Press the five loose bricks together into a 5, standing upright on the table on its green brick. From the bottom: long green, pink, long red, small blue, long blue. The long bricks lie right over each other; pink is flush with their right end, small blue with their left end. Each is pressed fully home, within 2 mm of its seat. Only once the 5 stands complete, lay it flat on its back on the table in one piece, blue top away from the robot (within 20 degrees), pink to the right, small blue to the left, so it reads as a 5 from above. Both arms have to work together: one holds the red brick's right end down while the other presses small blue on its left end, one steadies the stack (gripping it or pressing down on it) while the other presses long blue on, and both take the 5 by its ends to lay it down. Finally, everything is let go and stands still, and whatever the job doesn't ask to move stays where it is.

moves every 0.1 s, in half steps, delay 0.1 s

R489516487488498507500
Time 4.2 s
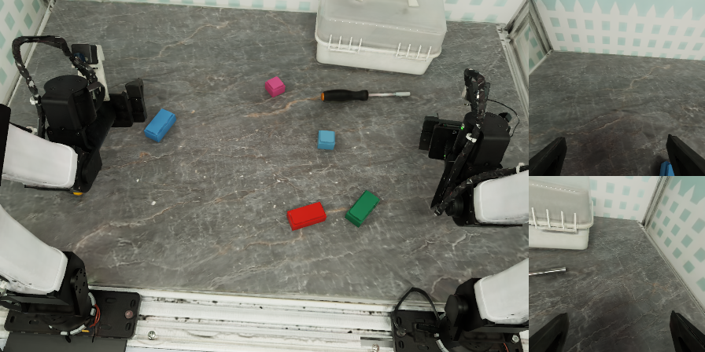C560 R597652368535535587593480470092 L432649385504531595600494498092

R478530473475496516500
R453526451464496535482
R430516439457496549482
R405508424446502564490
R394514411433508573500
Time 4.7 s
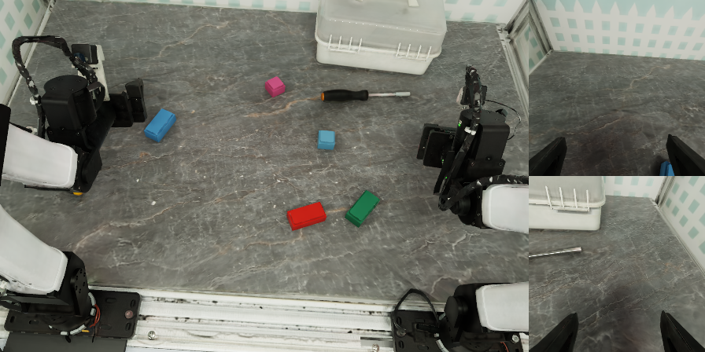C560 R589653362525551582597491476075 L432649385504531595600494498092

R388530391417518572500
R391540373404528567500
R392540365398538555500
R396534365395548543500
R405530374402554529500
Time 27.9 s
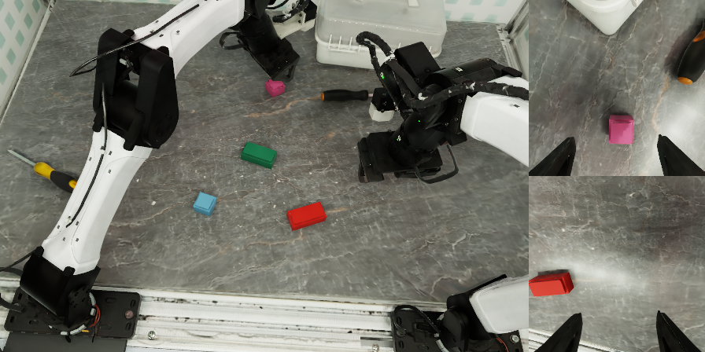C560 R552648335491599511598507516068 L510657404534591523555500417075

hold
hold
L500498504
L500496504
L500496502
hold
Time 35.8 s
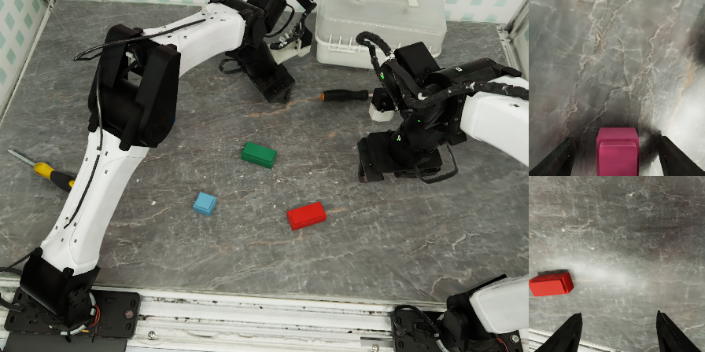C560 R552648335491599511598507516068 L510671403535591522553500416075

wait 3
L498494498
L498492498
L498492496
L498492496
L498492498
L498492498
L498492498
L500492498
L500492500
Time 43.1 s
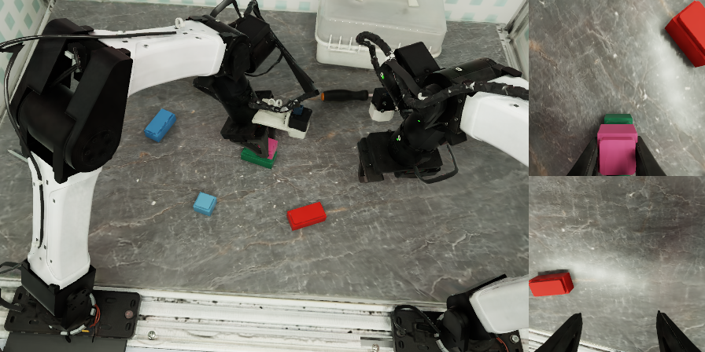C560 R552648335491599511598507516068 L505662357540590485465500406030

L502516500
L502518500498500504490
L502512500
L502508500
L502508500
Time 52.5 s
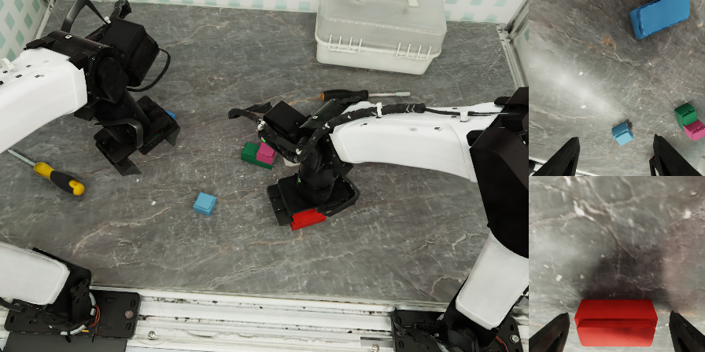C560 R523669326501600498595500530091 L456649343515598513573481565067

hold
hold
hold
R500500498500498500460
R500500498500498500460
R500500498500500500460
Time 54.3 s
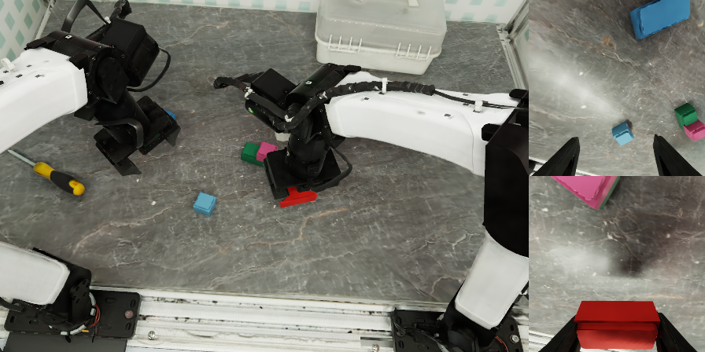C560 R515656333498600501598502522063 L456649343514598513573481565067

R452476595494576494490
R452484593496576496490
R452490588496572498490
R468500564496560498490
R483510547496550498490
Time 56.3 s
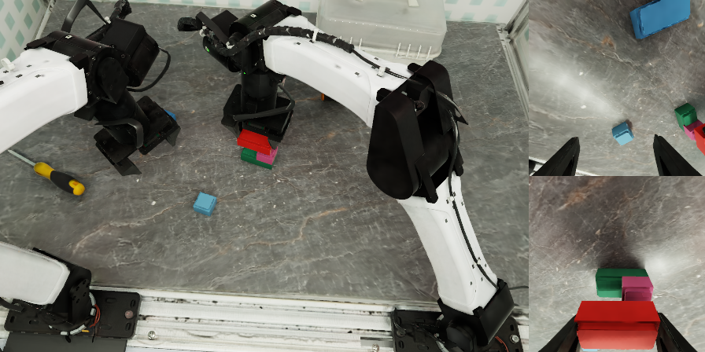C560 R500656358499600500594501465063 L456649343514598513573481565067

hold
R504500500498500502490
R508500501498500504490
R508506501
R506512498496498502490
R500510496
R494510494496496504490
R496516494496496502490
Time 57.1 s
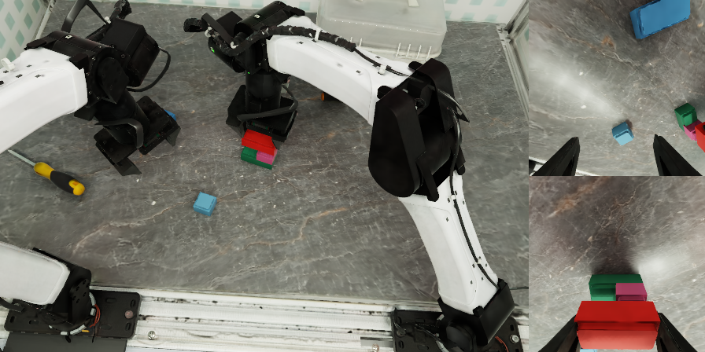C560 R502657359500600499593500463063 L456649343514598513573481565067

R495520492494496500490
R495520492494496500490
R495518492494496502490
R495510492
R495510492
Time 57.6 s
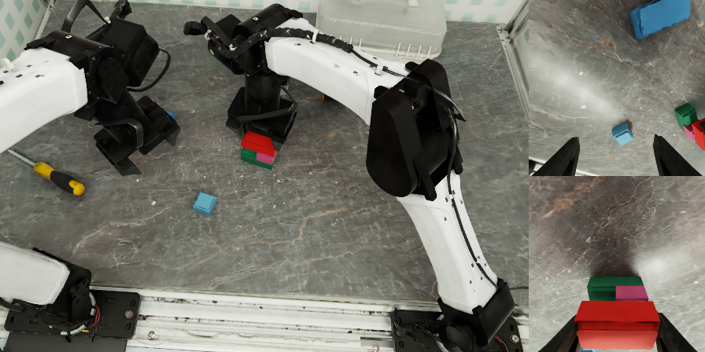C560 R502659359501600498593499463063 L456649343514598513573481565067

R495510492
R495510492
R495508492
R497508490
R497508490
R497508490
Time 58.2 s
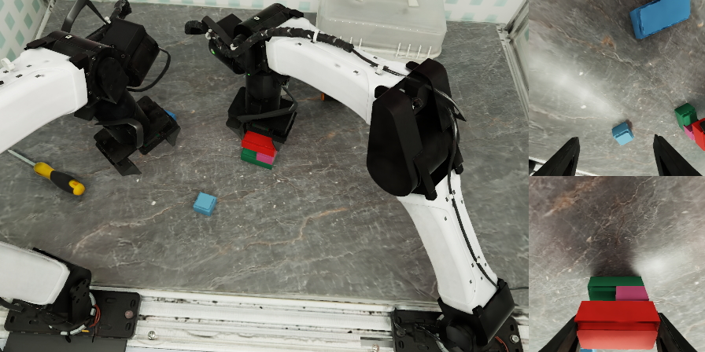C560 R502659359500600498593499464063 L456649343514598513573481565067

R491508483494508502490
R484508475492518503490
R484508473492500505490
R486508475492478505490
R484508475492490505490
R484508473492508505490
R482508473492498505490
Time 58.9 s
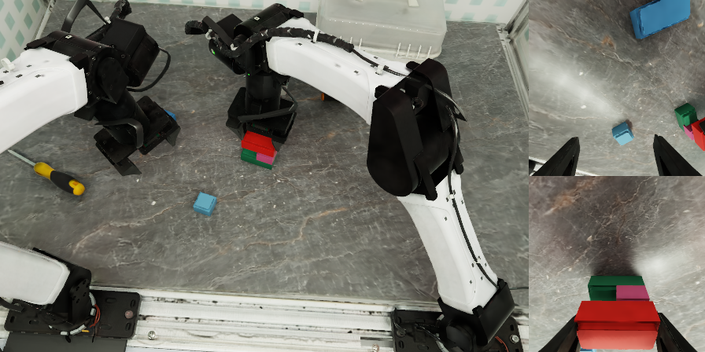C560 R502659358499600498593500464063 L456649343514598513573481565067

R482508471490482505490
R482508471490490505490
R482508471490504505490
R482508473492504505490
R486508477492500503490
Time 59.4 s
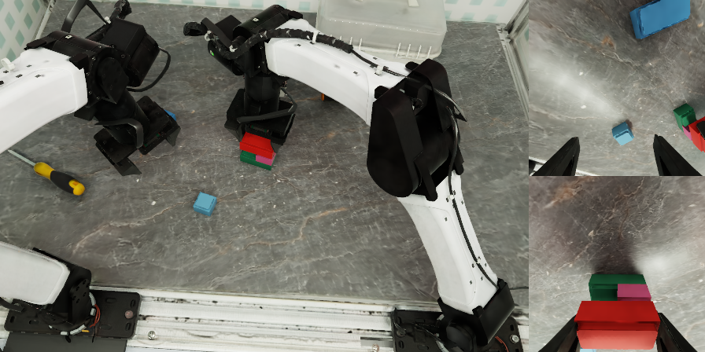C560 R501659357498600497594500465063 L456649343514598513573481565067

R498508494498498500490
R509506507504500496490
R509506507
R504506504
R504506502
R502506502
R502506502
R504506502
R504506502
R504506500
R504506500
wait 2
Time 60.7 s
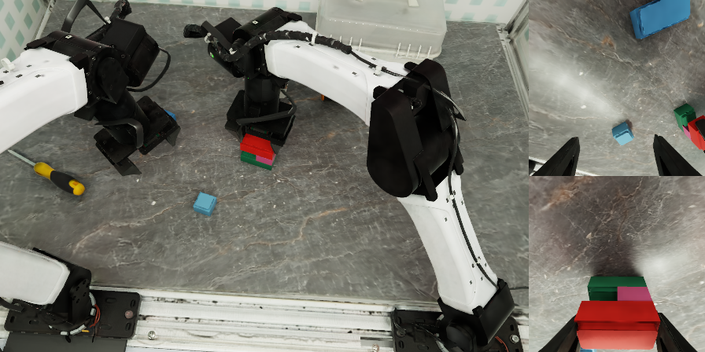C560 R501660358499600497593500464063 L456649343514598513573481565067

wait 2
R502508498498500498490
R502516496
R504526494494500496490
R505536490492500495490
R507544487490500495490
R507554483487500493490
R509552483487500493490
R507552483487500493490
R509552483487500493490
R509552483487500493490
R509552483487500493490
R509552483487500493490
R509552483487500493490
R509552483487500493490
R509546483487500493490
R509540483489500493490
R507524487492500495490
R505508490494500496490
R504494494496500498490
R500480498498500500490
R500476498500500500529
R500472498500500502529
R498466496500500502525
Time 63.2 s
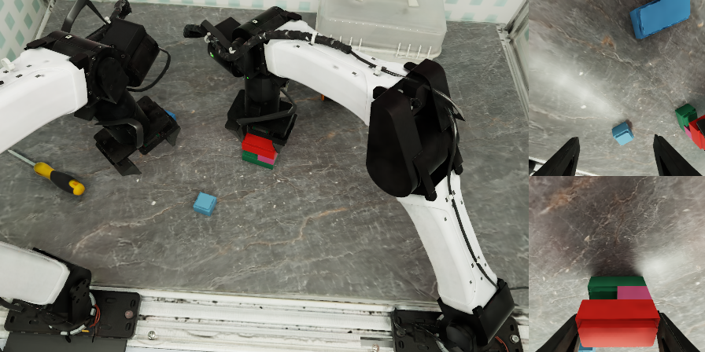C560 R502659358501600498593498464078 L456649343514598513573481565067

R498460496
R494440496500500506500
R496430496503500508500
R490420499505498514500
R486414501507496518500
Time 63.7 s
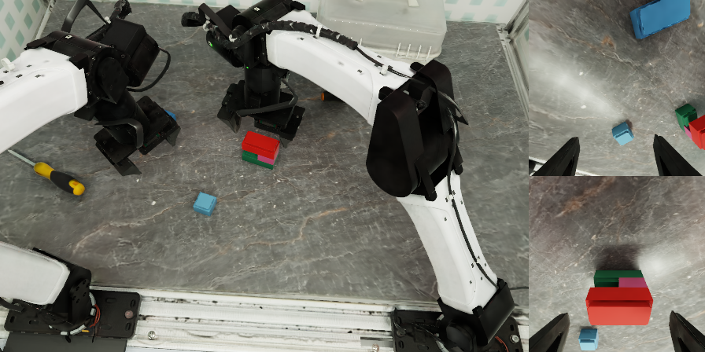C560 R502654359500600500593500464091 L456649343514598513573481565067

R486418501514482531460
R486420499521468543460
R495434492530444556460 L510502493496494500500
R494438502543428569460 L517506489492488499500
R487446511559412574460 L544512473484470499506
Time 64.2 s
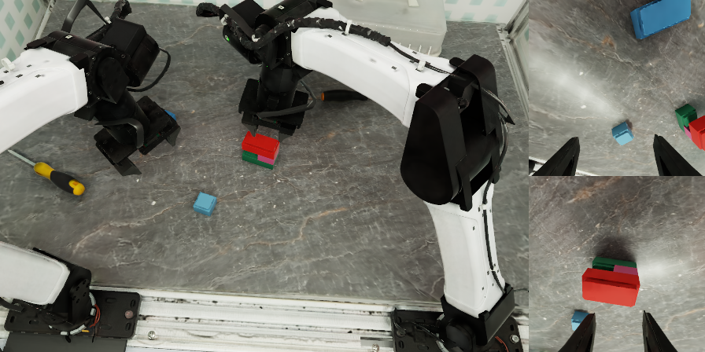C560 R506649355489599503597511480033 L456649343514598512572481566067

R475448520571404577477 L568516463478458500506
R464446525585400574500 L587520452474442502500
R462440527597398570500 L591522452472430504500
R462432527607400563500 L575522461476434506500
R464422525614404558500 L558524468482440505500
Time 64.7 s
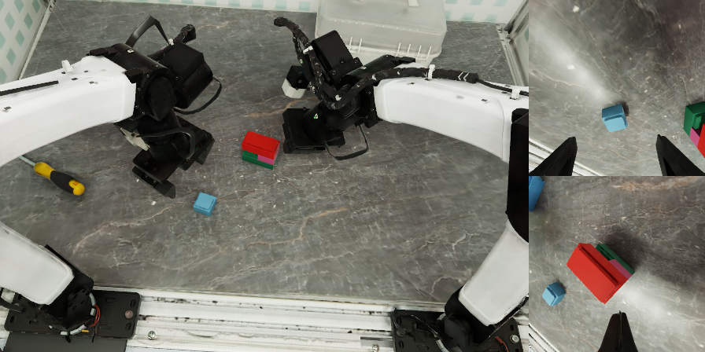C560 R514655352454587517585538535000 L471655335511599501556493583073

R464422525620410552500 L533518482488456503500
R465426520621414546500 L520512493494470502500
R461434521607428539500 L510506497498482500500
R457438519593440534500 L508502497498490500500
R453438519570456527500 L506500496
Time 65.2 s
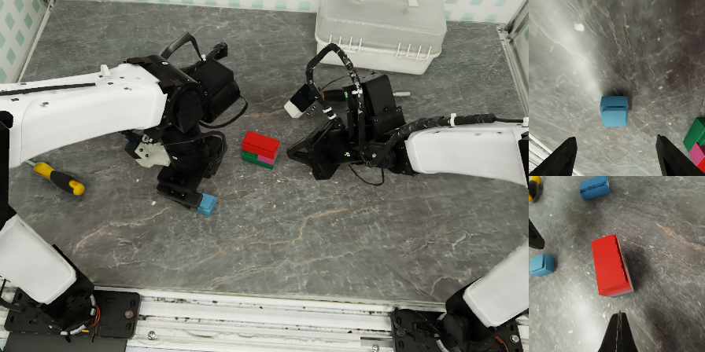C560 R515657352429563530552519583000 L476658332509600497537500593073

R457450515548468523500 L504500494
R465452510531478520500 L502500494
R470454504521482517500 L502500494
R476458500515484515500 L502500494
R480460495511486515500 L500500496
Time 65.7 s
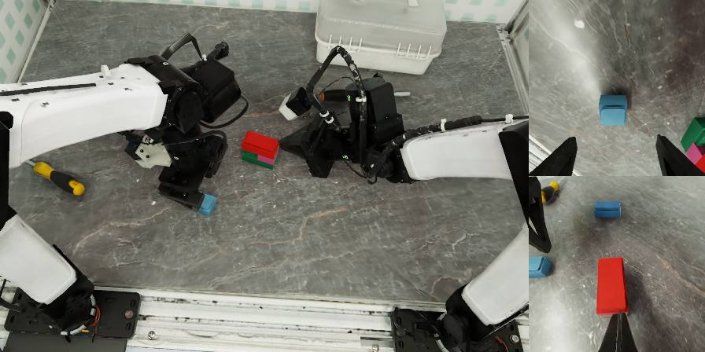C560 R512656355423554534542503591000 L477658332510599497535500594073

R480462495511486515500
R480462495509486515500
R484468495509488511500
R488476495505492508500
R492482499504494506500
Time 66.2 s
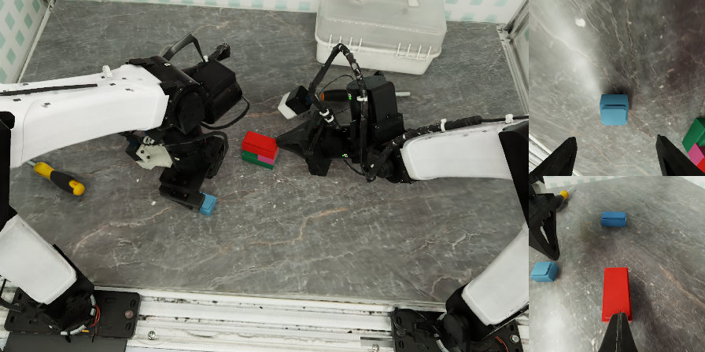C560 R510653355419549532538502593000 L477659332509600497535500594073

R496486500
R498488504
R498490504
R500492504
R500492504
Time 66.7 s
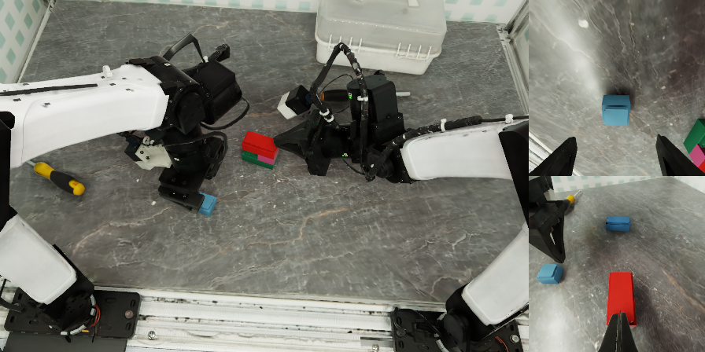C560 R509652354417547530535502594000 L476659331509600496535501594073

R500492504
R500492504
R500496502
hold
hold
hold
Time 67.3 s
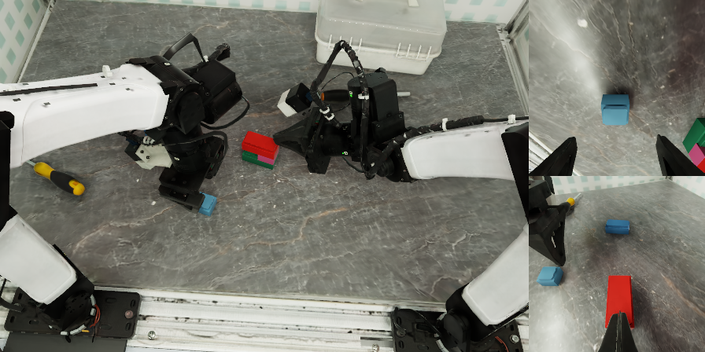C560 R509651355417546531535501594000 L477659332509600496535501594073

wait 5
R496504502 L504510500
R492504507502502500500 L504520500502502500500
R489506509 L504534498
R483506509 L504548496
R484512507 L499556492
R488518507498502500500 L500554496
R494526506 L500544500
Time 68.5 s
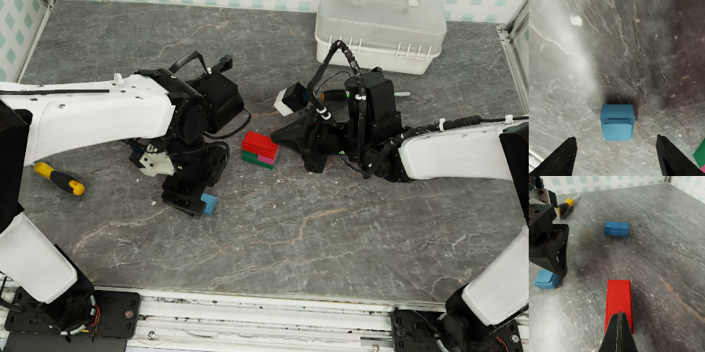C560 R507650355417546532535499593000 L477665331508600495536501593073

R496528504494502498500 L500536502
R496530502492502499500 L500524500
R496530502492500499500 L500516500
R496530500492500499500 L498512498
R496530500492500499500 L498512496
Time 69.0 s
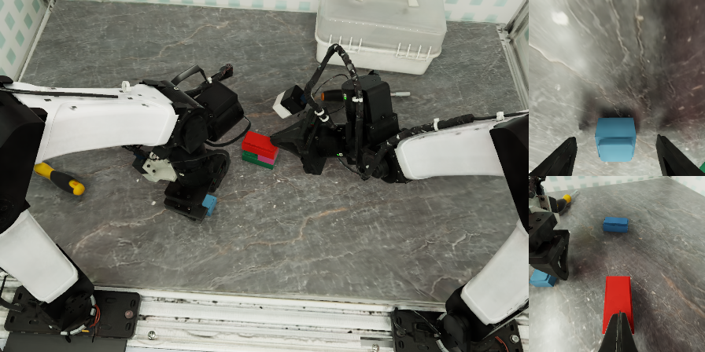C560 R507653355418547532536500593000 L477669331509600497536500593073

R496524502494500498500 L496512494
R498520500 L496512494
R502526498492502497500 L496510494
R505536492488502495500 L498504498
R509544487485504493500
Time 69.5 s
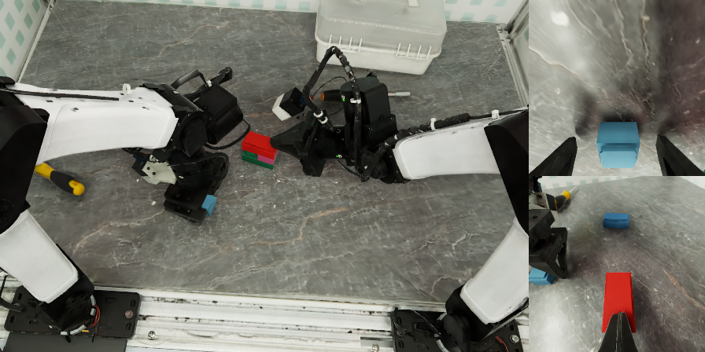C560 R507655355418548531536501593000 L477670331509600497536500593073

R513554483481504489500
R515562479479504487500
R518568475477504486500
R520570471475504486500
R522578466473504484500
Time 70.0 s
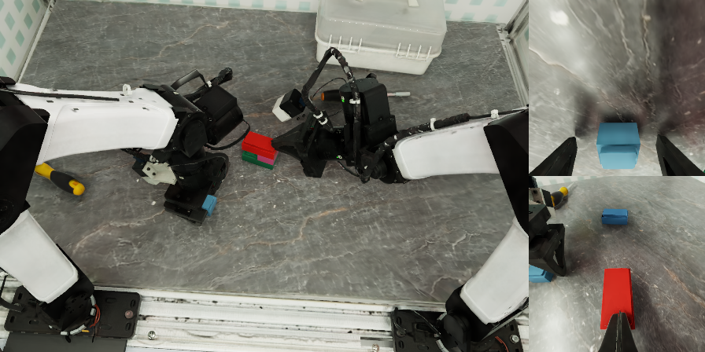C560 R508656355419550531537502593000 L477670331509599497536500593073

R522578466473504484500
R522578466473504484500
R522578466473504484500
R522578466473504484500
R522578466473504484500
R522578466473504484500
R522576466473504486500
R522576466473504486500
R522576466473504484500 L500500500498500500460
R522576466471504484500 L500500500498500500460
R522576466471504484500 L500500500498500500460
R522576466471504484500 L500500500500500500466
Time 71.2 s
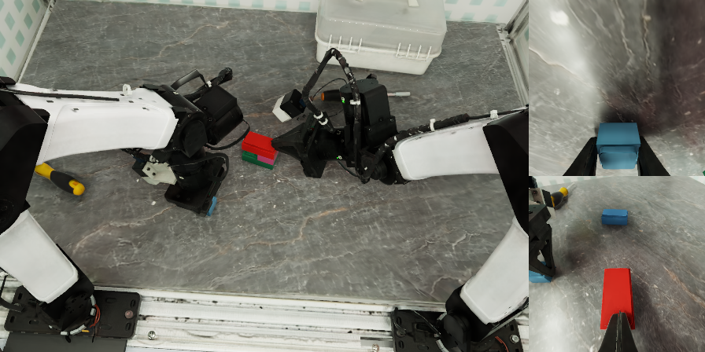C560 R508656355419550532537502593000 L477670331509599497536500593033

R520576467473504484500 L500500500500500502470
R522576466473504484500 L500500500500500502470
R522576466473504484500 L500500500498500500470
R522576466471504484500 L498492498
R522576466471504484500 L496486494496500502490
R522576466471504484500 L498464496
R522576466473504484500 L500446500
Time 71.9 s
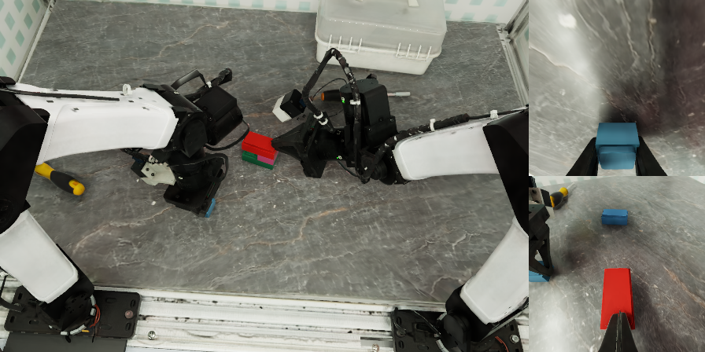C560 R508656355419550532537502593000 L476670330508600495536502593031

R522576466473504484500 L515426519
R522576466473504484500 L522414531
R522576466471504484500 L538412552504500496490
R522576466471504484500 L546424563
R522576466473504484500 L551448577500500502490
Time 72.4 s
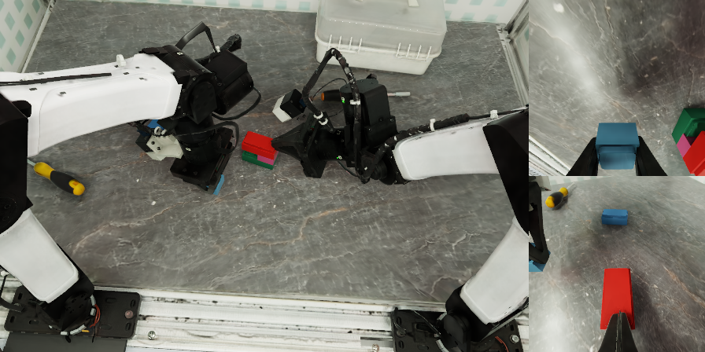C560 R508656355419550532537502593000 L482656336510599497535499594031

R522576466473504484500 L556460586500500502490
R522576466471504484500 L554476586
R522576466471504484500 L552486583502500498490
R522576466471504484500 L536502562
R522576466473504484500 L525510544
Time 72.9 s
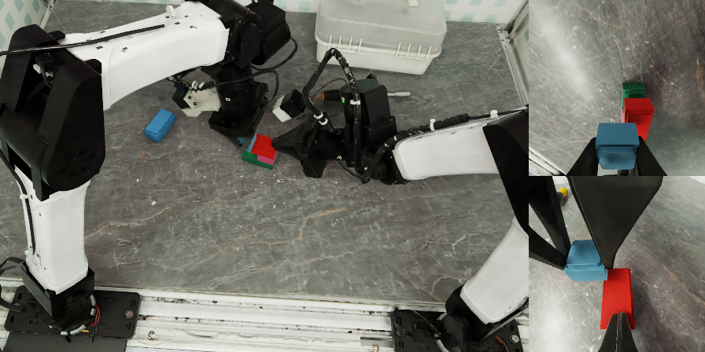C560 R508656355419550532537502593000 L496650354511599498535498594031

R522576466473504484500 L510512525
R522576466473504484500 L503510516
R522576466471504484500 L499502510
R522576466471504484500 L499500510
R522576466473504484500 L499500510
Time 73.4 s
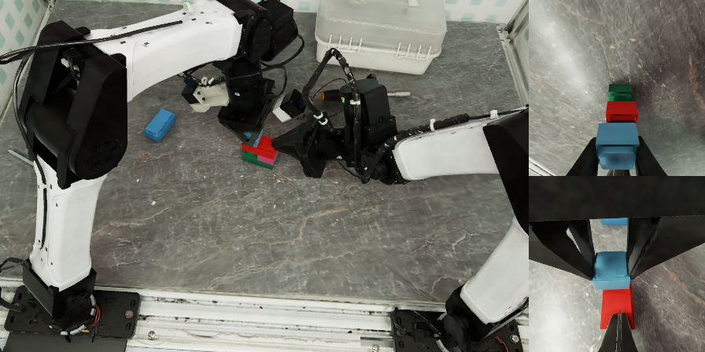C560 R508656355419550532537502593000 L498653357510599497535499594031

R522576466473504484500 L501498510
R522576466473504484500 L501500510
R522576466471504484500 L501500510
R522576466471504484500 L501500510
R522576466473504484500 L501500508
R522576466473504484500 L502500504
R522576466473504484500
R522576466473504484500
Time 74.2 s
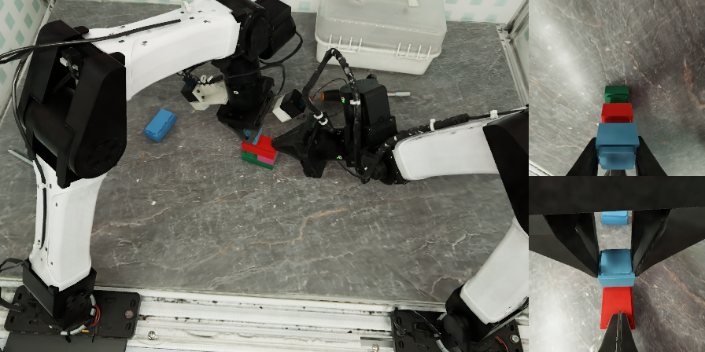C560 R508656355419550532537502593000 L497653359510599498535498594031

R522576466471504484500
R522576466471504484500
R522576466473504484500
R522576466473504484500 L502500496
R522576466473504484500 L506500494498504502490
R522576466471504484500 L506502494
R522576466471504484500 L506506494496504504490
R522576466473504484500 L502510496496502504490
R522576466473504484500 L502510496496502504490
R522576466473504484500 L502508498496502504490
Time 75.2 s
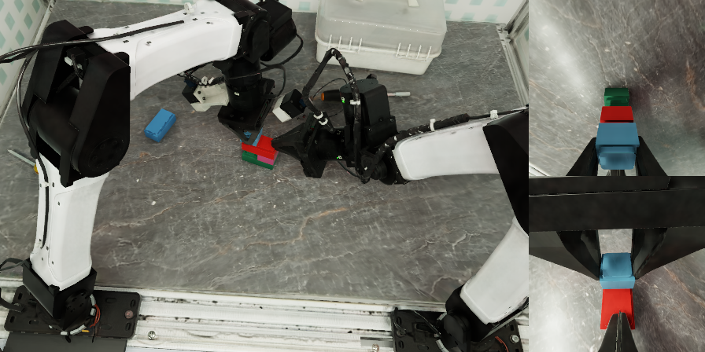C560 R508656355419550532537502593000 L498654359510599497535499594031

R522576466471504484500 L502510496496502504490
R522576466471504484500 L502510496
R522576466473504484500 L502510496
R522576466473504484500 L502510496
R522576466473504484500 L502510496
R522576466473504484500 L502510496
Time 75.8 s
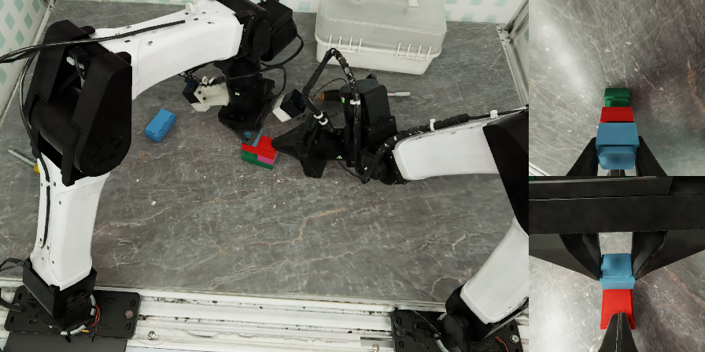C560 R508656355419550532537502593000 L498654359509600497535500593031

R522576466473504484500 L502510496
R522576466473504484500 L502508496
R522576466473504484500 L502508496
R522576466471504484500 L505508490496500502490
R522576466473504484500 L509510485494502502490
R522576466471504484500 L513508483494502500490
R522576466473504484500 L513508481494502498490
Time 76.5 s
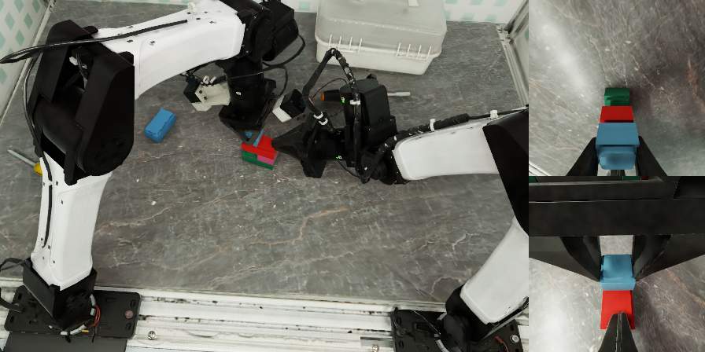C560 R508656355419550532537502593000 L498654359509600496536500593031

R522576466473504484500 L511508481492502499490
R522576466473504484500 L515508481492502497490
R522576466471504484500 L515506481492502497490
R522576466473504484500 L515506481492500497490
R522576466473504484500 L499508490496500502490
R522576466473504484500 L484510499499498508490
R522576466473504484500 L486510497499498508490
R522576466471504484500 L486510497498498506490
R522576466473504484500 L488510497498498506490
R522576466473504484500 L488510497498498506490
R522576464473504484500 L488510497498498506490
R522576466473504484500 L488510497498498506490
R522576466473504484500 L488510497498498506490
R522576466471504484500 L488510497498498506490
R522576466471504484500 L488514495496498506490
R522576466471504484500 L487520493496498506490
R522576466473502484500 L487526493494498506490
R522576466473502484500 L487530491492500507490
R522574466473502484500 L487532489493500509490
R522576466473502484500 L489534487493500509490
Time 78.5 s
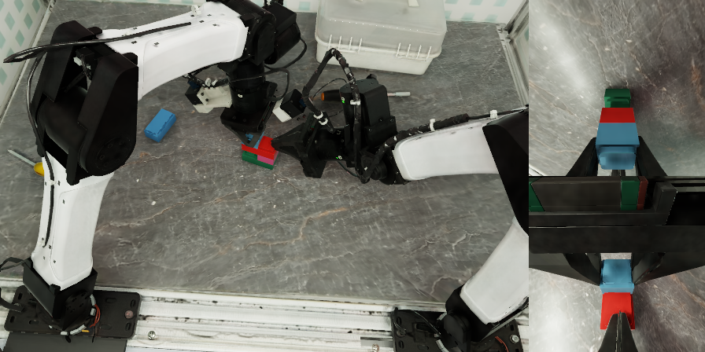C560 R508656355419549532537502593000 L498656358508600496537501593031

R522574466473502484500 L489534487493500509490
R520574467473502484500 L487532489493500509490
R520574467473502484500 L485532489493500509490
R522574466473502484500 L485532489491500509490
R520574467473502484500 L487532489493500509490
R520574467473502484500 L487532489493500509490
R520574467473502484500 L487532489493500509490
R520574467473502484500 L485532489491500509490
R520568469475502486500 L487528489492500507490
R518562471477502488500 L489526489492500507490
R514544477481502489500 L491516491494500506490
R511528481485500493500 L493506492496500504490
R511510485492500497500 L496496496496500502490
R511494489496498500500 L498486498498500500490
R519484487500498502540 L498484498500500500538
R525474484504496506540 L500482498500500500538
R527470484507496508540 L500476498500500500531
R523464486507494508517 L500468500
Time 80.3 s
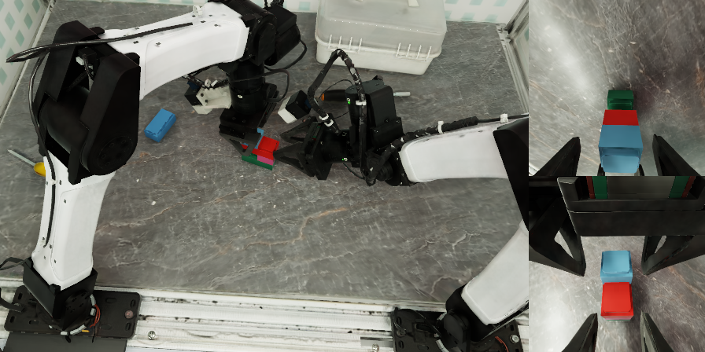C560 R511656354420551532539503592043 L498656358506600494537503593066

R513470489507492508509 L502446504
R505476490505492508500 L504428506504500496500
R501484490504492506500 L507412510506502494500
R497486490502494506500 L505408508506502496500
R497484492504494506500 L485428511506518498507
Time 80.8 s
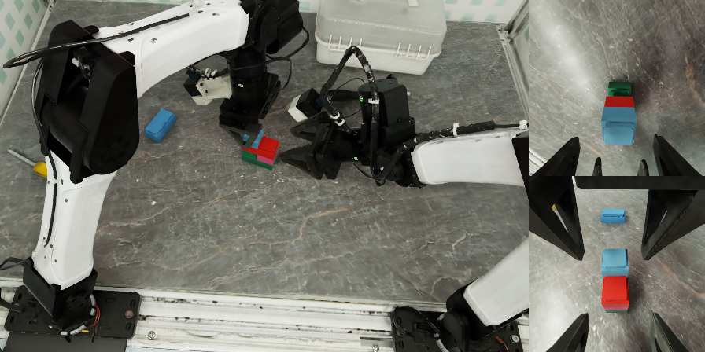C560 R514653353419549533538502592055 L498649358507600495537503593067

R498484494504494506500 L467448514506532500507
R498484494504494506500 L442474524504560502500
R498484496504496506500 L419486542508580501500
R498488498 L403496553508600499500
R498492500 L399506553508612501500
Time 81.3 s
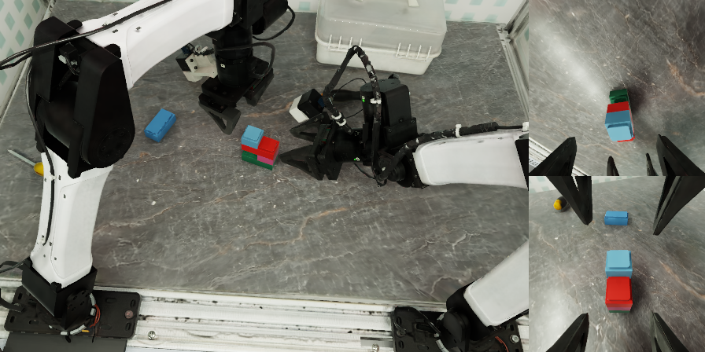C560 R514652352418548531537502593055 L490645362504600493560503580073

R498494504 L404506555508622497500
R500496504 L408508556508626495500
R500498504 L408514558506628494500
R500498502 L408520560504630494500
L412524560502626494500
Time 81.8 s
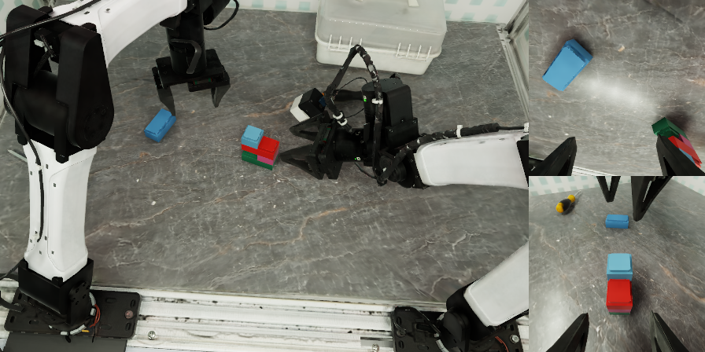C560 R514651352417546531536501593055 L469651371498599490597504524073

L418526560502622494500
L435522553503602492500
L451518549505584492500
L475506540509558491500
L490502531512538493500
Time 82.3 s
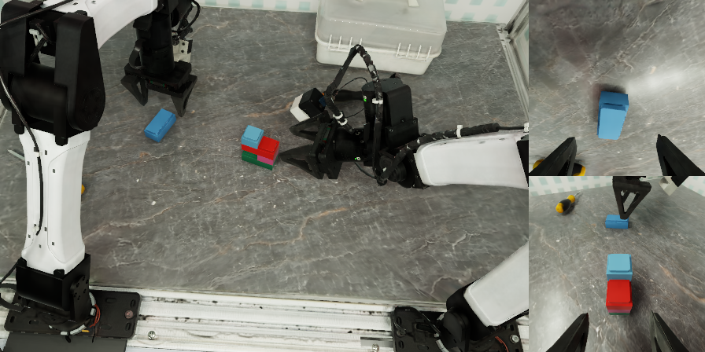C560 R514651353417546531536501593055 L453660378493599485594501465073

L502492524512520493500
L503488520510510493500
L503484520512506493500
L503484520512504495500
L503484520512502495500
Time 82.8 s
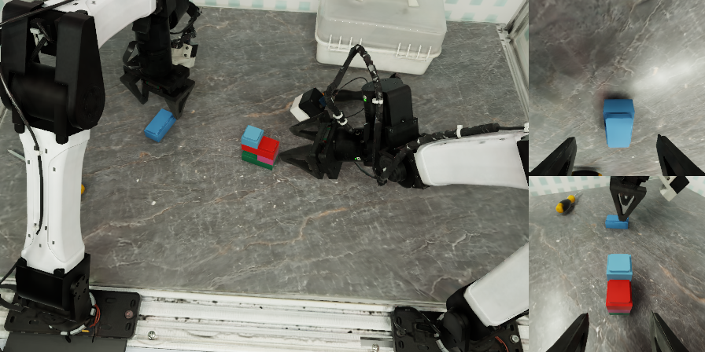C560 R514651353417546531536501593055 L452661379493599486589500453073

L503482518510500495500
L503482516510500495500
L501482514508500495500
L501482512508500495500
L501482510506498498500
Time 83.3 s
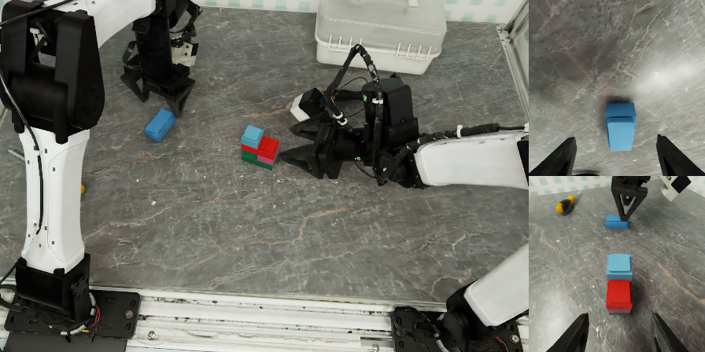C560 R514651353417546531536501593055 L452662380493599488588500453073

L503482508506500498500
L504484506
L504488502
L504492500
L504496500
